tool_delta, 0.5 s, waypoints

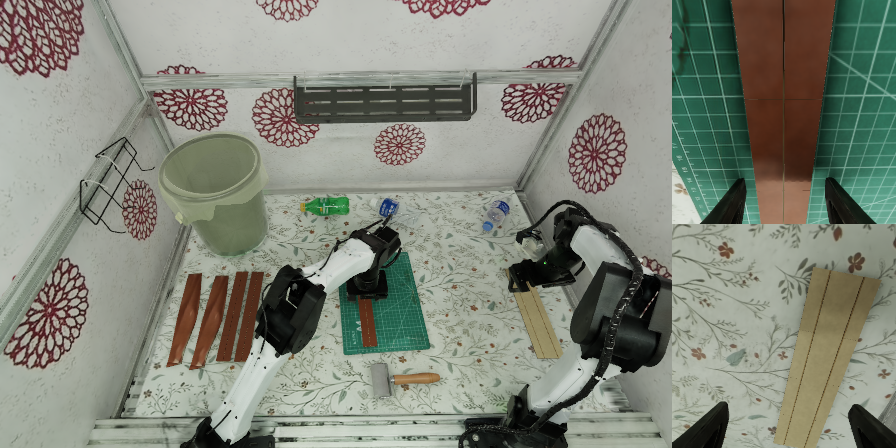R 479 789 448, -6 99 10, 98 4 18, 88. L 65 860 453, 1 100 0, 100 -1 5, 56. Camera 878, -1 77 64, 100 2 0

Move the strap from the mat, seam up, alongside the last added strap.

R504533509493489517499 L500500500500500500501
